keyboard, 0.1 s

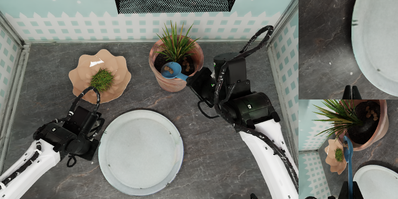R 119 622 333, -39 68 62, 63 69 -36, 4. L -214 818 178, 5 99 12, 93 0 -38, 0. Camera 916, -1 91 40, 100 1 0

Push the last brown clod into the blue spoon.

R> d2 w7 x4
